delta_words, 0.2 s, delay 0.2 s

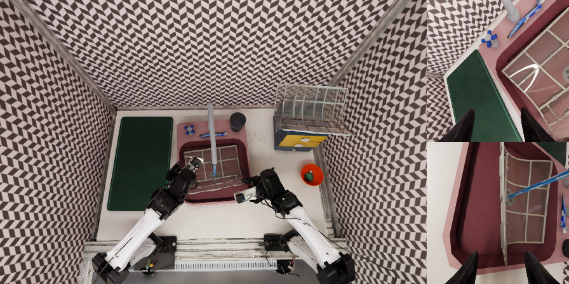R 135 997 156, -59 75 30, -19 -49 85, 51. L -133 910 221, -1 67 74, 76 49 -43, 52. Camera 1150, 0 94 35, 100 0 0

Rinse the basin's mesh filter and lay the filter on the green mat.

R right 0 tipaway 0 open 1 L right 18 down 44 near 56 tipnear 11 cw 16 tipleft 11 close 1
